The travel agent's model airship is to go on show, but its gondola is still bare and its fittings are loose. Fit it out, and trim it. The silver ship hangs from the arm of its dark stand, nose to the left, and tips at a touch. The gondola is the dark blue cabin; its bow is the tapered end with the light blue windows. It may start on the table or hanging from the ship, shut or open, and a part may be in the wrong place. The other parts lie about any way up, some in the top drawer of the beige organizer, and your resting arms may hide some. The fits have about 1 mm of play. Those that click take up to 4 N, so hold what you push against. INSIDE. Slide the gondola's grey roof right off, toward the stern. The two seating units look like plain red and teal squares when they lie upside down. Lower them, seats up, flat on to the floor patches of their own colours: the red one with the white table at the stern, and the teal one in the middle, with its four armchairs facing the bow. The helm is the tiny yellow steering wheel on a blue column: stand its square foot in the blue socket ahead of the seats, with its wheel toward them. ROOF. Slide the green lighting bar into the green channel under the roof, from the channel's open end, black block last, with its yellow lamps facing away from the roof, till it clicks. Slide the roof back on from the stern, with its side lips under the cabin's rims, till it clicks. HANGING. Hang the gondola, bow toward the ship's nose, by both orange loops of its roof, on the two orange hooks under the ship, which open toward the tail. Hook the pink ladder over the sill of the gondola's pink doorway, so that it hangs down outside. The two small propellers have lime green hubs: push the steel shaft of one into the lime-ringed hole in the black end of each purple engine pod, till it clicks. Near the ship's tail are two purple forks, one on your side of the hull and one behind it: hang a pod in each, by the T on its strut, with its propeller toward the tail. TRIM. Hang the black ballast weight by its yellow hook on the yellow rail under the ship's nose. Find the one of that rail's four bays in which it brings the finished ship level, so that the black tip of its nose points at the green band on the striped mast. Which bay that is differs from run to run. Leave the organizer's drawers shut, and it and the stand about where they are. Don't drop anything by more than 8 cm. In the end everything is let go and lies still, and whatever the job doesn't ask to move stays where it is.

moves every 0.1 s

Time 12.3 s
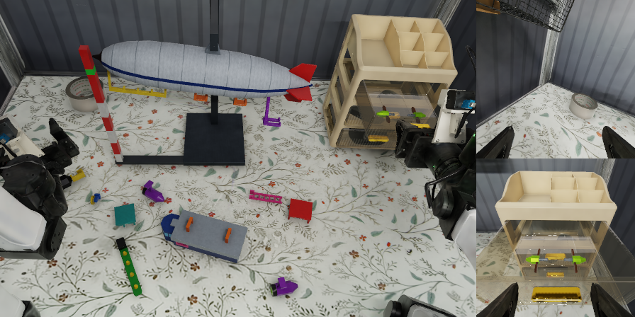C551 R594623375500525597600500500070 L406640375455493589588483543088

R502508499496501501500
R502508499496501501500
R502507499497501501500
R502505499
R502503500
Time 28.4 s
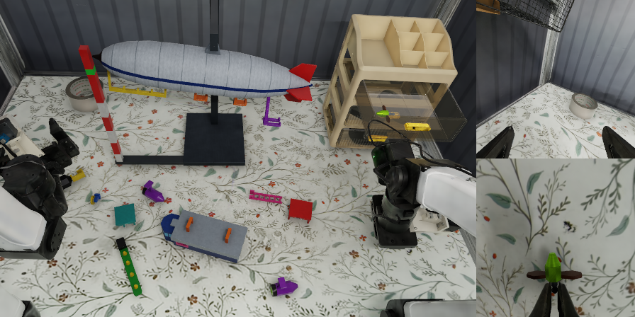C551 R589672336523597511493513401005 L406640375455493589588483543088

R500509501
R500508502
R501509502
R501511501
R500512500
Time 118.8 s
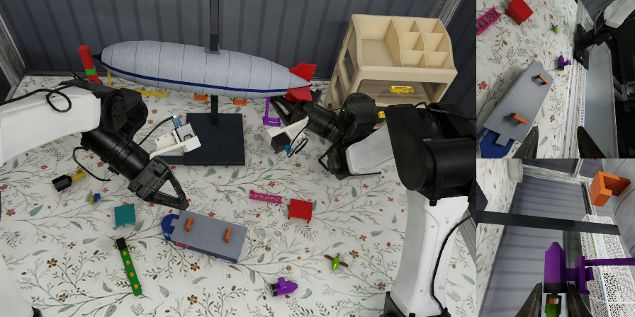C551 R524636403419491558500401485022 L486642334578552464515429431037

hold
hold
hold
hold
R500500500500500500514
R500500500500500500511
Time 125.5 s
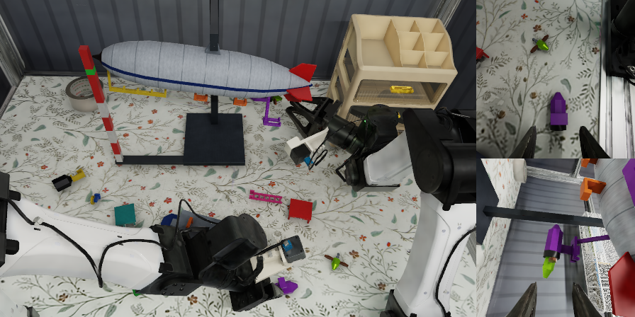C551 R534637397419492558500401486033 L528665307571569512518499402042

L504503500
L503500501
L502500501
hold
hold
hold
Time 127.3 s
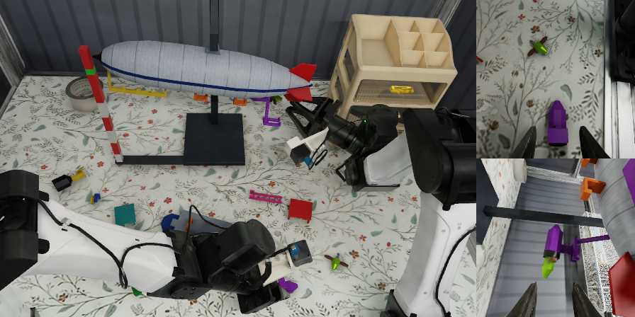C551 R534637397419492558500401486033 L531668308572568513518500402042

hold
hold
L500500500500500500467
L500500500500500500467
L500500500500500500483
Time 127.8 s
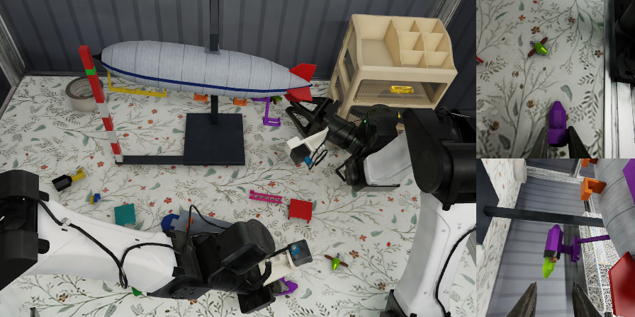C551 R534637397419492558500401486033 L531668308572568513518500402018

L500500500500500500492
L500500500500500500492
L500500500500500500492
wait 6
R504504496493500503506 L500493500
R508509492485500506506 L500486500
R511513488477500509500 L499479500
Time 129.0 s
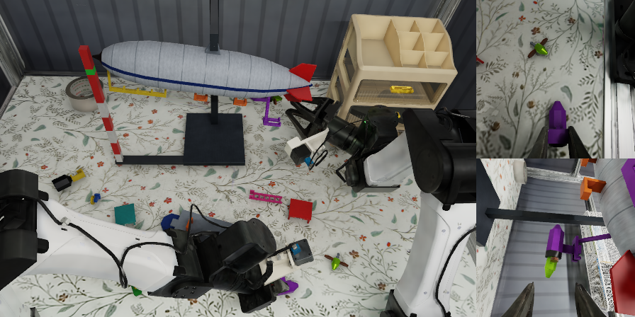C551 R534638396419492558501401488038 L532668308572568513518500402018

R513514485472500510500 L499473500
R512510483472501511500 L498476499
R510505482472500512500 L497482499
R509507481471501513500 L496491499
R509509481470501513500 L495495499
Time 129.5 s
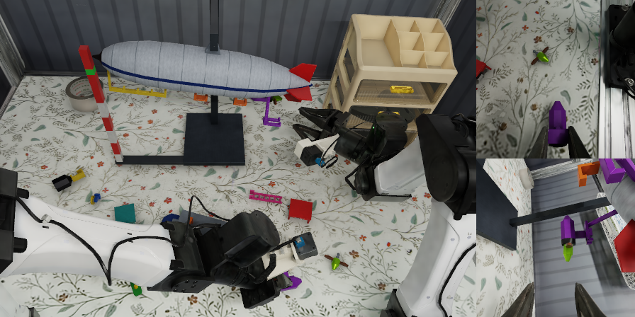C551 R539643391422503562514404523038 L532662308572568513518500402018

R508509480470501513500 L496493499
R506508480470501513500 L497493499
R505507480470502513500 L498492499
R504507480470502514500 L499494500
R503507480469503514500 L500498500
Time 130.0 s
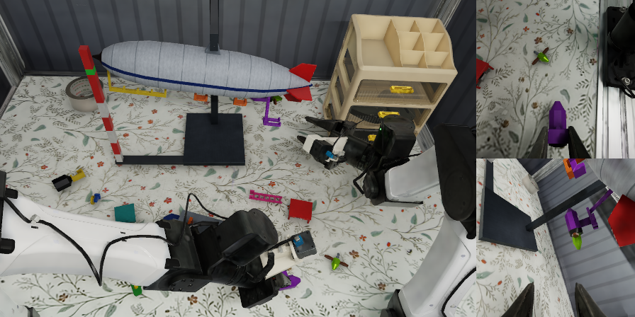C551 R541645386423513562527418551038 L531661308572568513518500402018

R503508481469504514500
R503508482469504514500
R503508483469505514500
R503508483468506514500
R502508483468506514500
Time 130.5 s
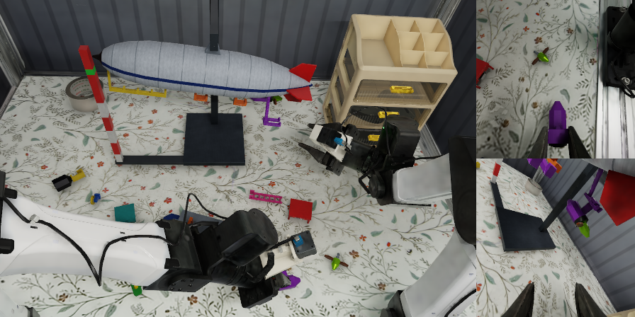C551 R542646382424522561541443572038 L531661308572568513518500402018

R502507483469506514500
R501508484469506514500
R501507485469507513500
R501505486469507513500
R501502488470508513500
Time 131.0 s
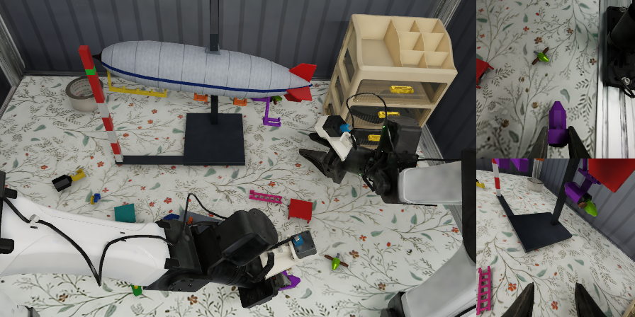C551 R543648379425532558553477582038 L531661308572568513518500402018

R500500491471508513500
R499499491471508513500
R498499491472508513500
R498498491472508513500
R498498492472509513500
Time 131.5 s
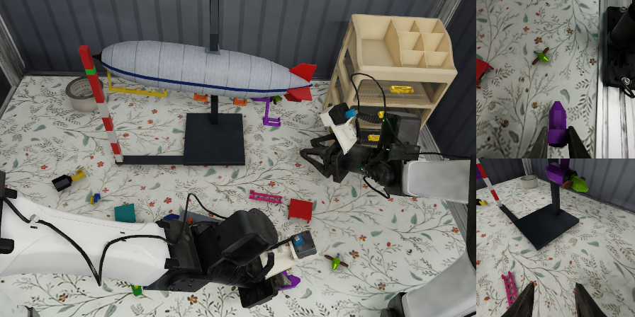C551 R544649378426540554562508578038 L531661308572568513518500402018

R498497492472509513500
R497496492472509512500
R496495491473509512500
R496495491473509512500
R495496491473509512500
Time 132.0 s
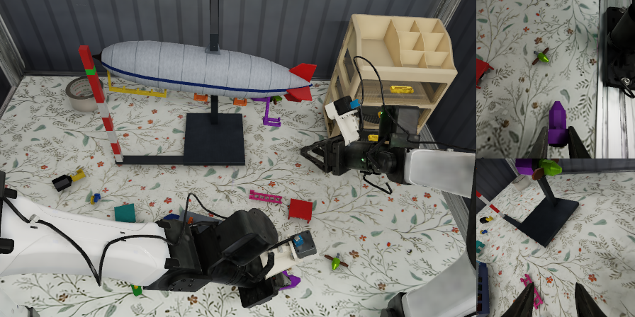C551 R544650378427548549568542560038 L531660308572568513518500402018

R495496491473509512500
R495496492472510511500
R495498491472510511500
R495500491471510511500
R496502490470510511500
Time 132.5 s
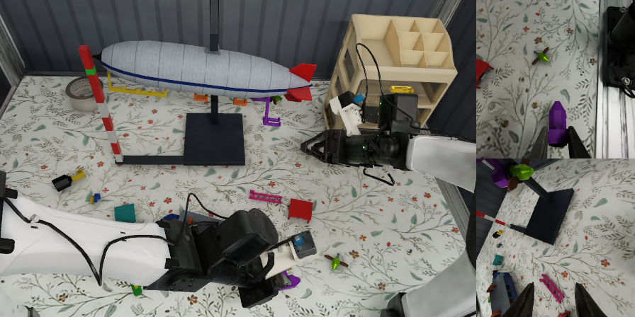C551 R544649378427553543568564535038 L531661308572568513518500402018

R496503490470510510500
R495502489470511510500
R495502489470511509500
R495502488470511509500
R495501488470511509500
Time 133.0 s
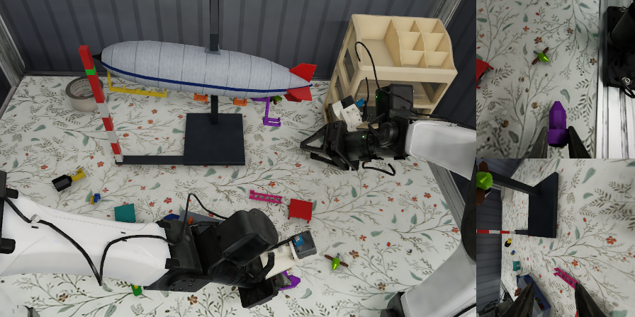C551 R544650378427559535564577502038 L531661308572568513518500402018

R495501487471511509500
R495501487471511508500
R495500487470512508500
R495500487470512507500
R495499486470512507500
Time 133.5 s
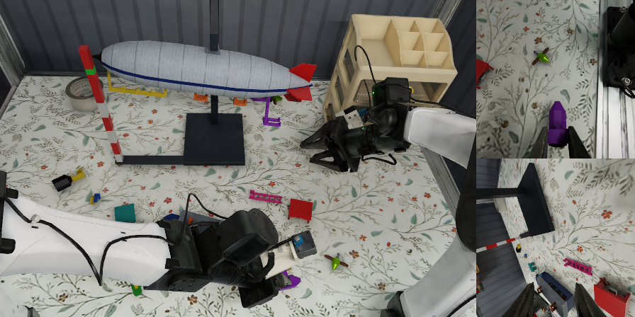C551 R544651377427563526555577468038 L531661308572568513518500402018

R495500485470512507500 L500498507506503503490
R495500484470512506500 L500496515513506505490
R494499483469512506500 L499496520519509508490
R494498483469512505500 L496499523522511511490
R495498483469513505500 L493502526523511513490
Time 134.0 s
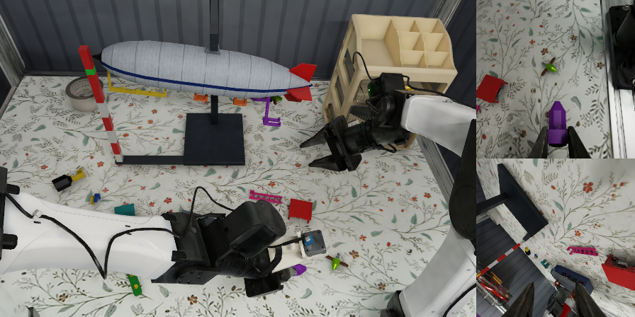C551 R544652375427566518545566441038 L534658312572567517511514402018

R495498482469513505500 L492503526523511514490
R495499481469513504500 L491503526524511514490
R495498480469513504500 L492502525524512514490
R494497480469513503500 L492502526524512514490
R495496479468513503500 L493501526524512514490
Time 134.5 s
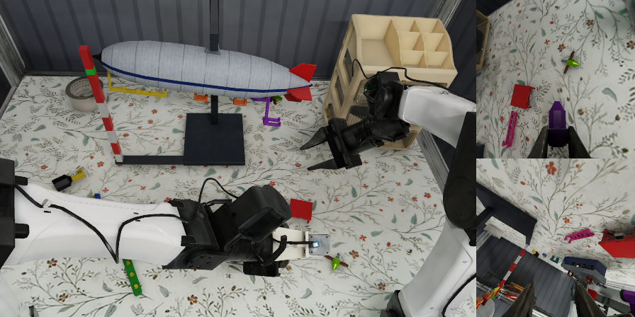C551 R544652372427568508530542415038 L533657322566569529493544410018

R495496479468513502500 L493500526524511513490
R495497478468513502500 L493499526524511513490
R495496477468513501500 L494498527524511513490
R494496477467513501500 L496496528525511512490
R494495477467513501500 L498495528525512511490
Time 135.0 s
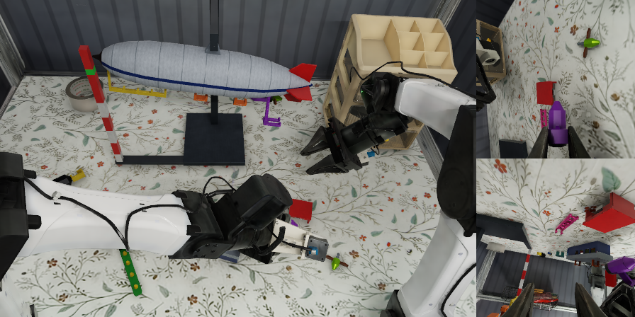C551 R544652368427568498516514402038 L532656331562568539475564428018

R495495476467513500500 L498494527525512511490
R495495475466513500500 L499493528525512511490
R495494475466513499500 L500492528525511510490
R495494479473509500500 L500492526524511510490
R495494482481506500500 L500492523522510509490
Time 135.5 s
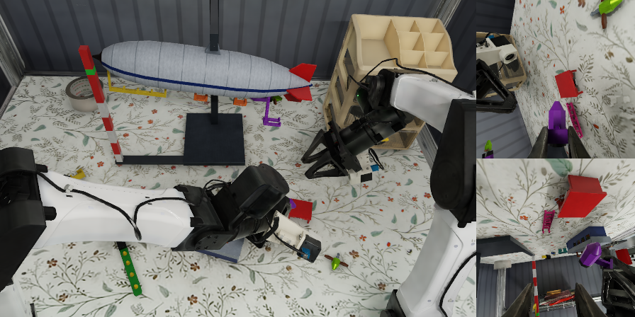C551 R544653364427568488502485401038 L532655341560563549458577452018

R496494484487503501500 L500493520519508508490
R496494486490502501500 L499495514513506505490
R496494487491501501500 L499496513511504504490
R496494487492501502500 L499497512510504504490
R497495489493501502500 L498498512510504505490
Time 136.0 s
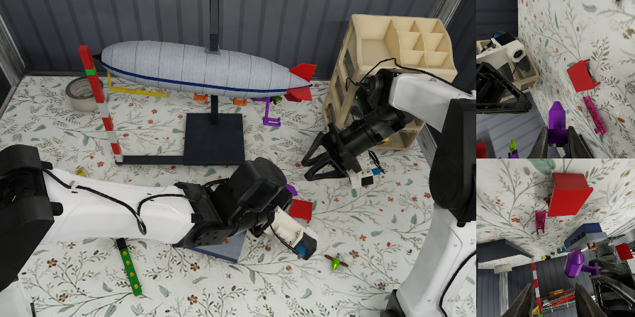C551 R543652361427567485500478402038 L532653346561559553450581468018

R498495492495501502500 L497499513510504505490
R498496495497500502500 L497499513510504505490
R498497497 L497499510508503504490
R499498499 L498501506505502503490
L497502503503501502490
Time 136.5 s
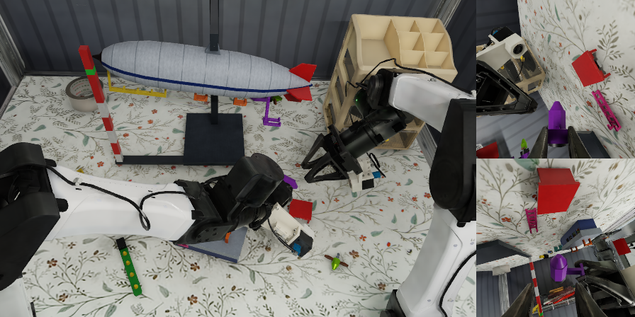C551 R543651359426565482500474404038 L532652349561556556446581477018

L497503503
L497503503
L496504502
L496504502
L497504501
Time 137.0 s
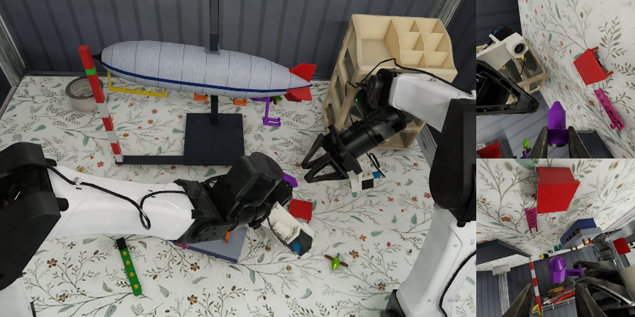C551 R543651359426565482500474404038 L532651349561555556446581479018

L497504500
L498504499
L498504499
L498504499
L499503500
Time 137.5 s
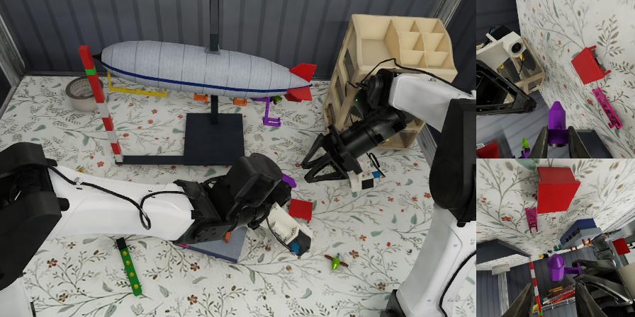C551 R543651359426565482500474403038 L532652349561556557445581478018

L499501500
hold
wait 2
R495505500
R490509498501500499500
R486512497
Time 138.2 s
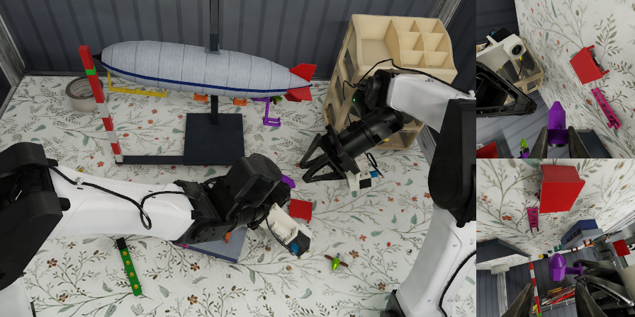C551 R541652359426565482502475403038 L532652349560556557445581478018

R486513495
R489510497
R494505499
R495504498
R494503498501502499500
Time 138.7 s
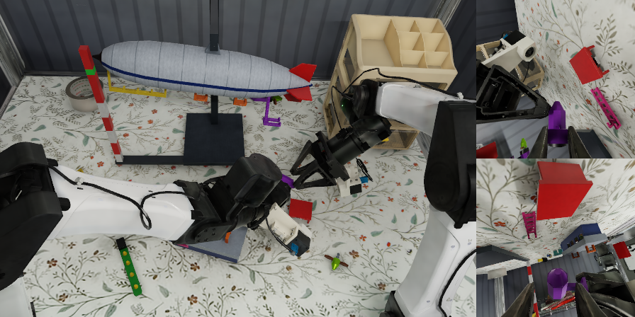C551 R538656359427566482502475403038 L532652349560556557445581478018

R492504496
R492504496
R494504497
R496503498
R498501498
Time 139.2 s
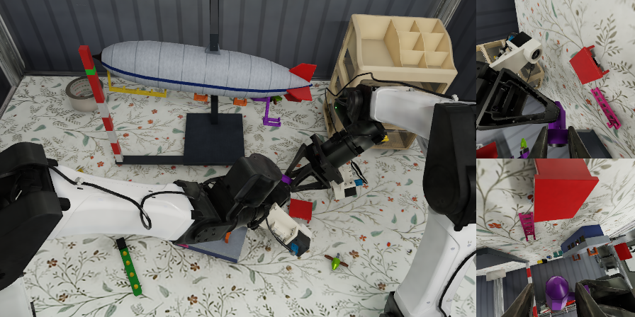C551 R535658358427566482501476403038 L532652349560556557445581478018

R499500498
R499499497
R499499497
R500499497
R500499497
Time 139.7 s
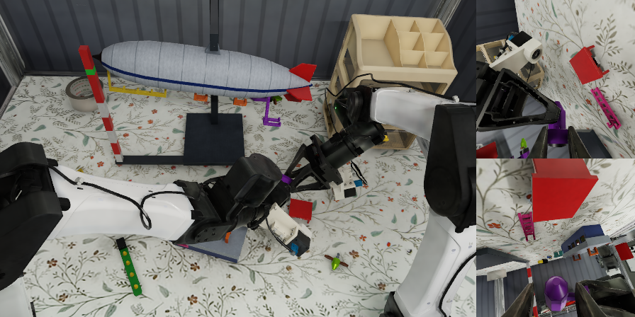C551 R535658358427566483501476403038 L532652349560556557445581478018

hold
hold
hold
hold
R500500500500499500474
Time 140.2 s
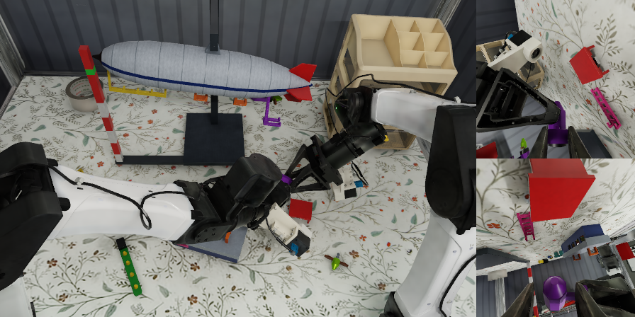C551 R535658357427567483500476403032 L532652349560556557445581478018

R500501500500499500474
R500500500500499500486
R500500500500499500492
R500500500500499500492
R500500500500499500492
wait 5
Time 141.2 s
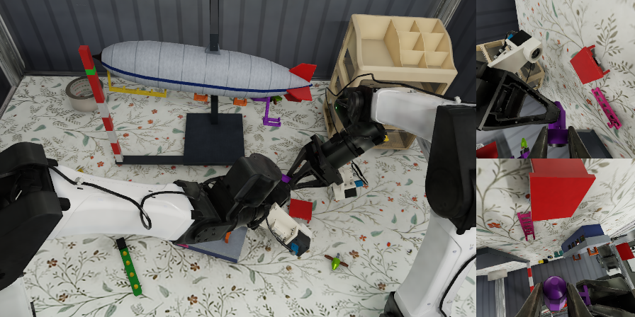C551 R535658358427567483500476403021 L532652350560556557445581478018

hold
hold
hold
L500501499500500500517
L500501499500500500517
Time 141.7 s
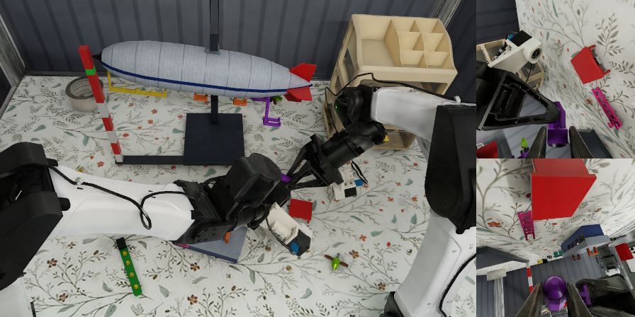C551 R535657357428567483501476403021 L532652350560556557446581478027

L500501499500500500514
hold
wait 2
L497498496
L494495493
L490492489
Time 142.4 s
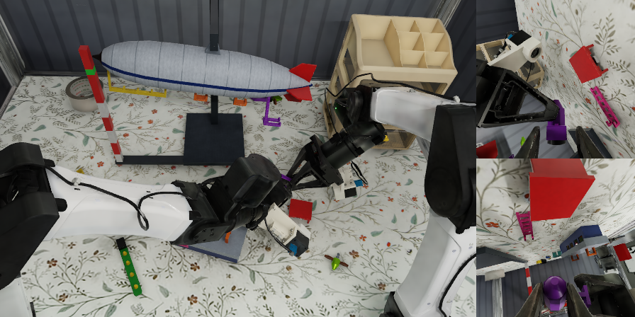C551 R535658357428567482502476403021 L530652349560556557445581478035

L488488488
R509498495504495497490 L483484484
R518495490508488493490 L479483479
R527493484512483490490 L484489483
R532489481515479488490 L491496490
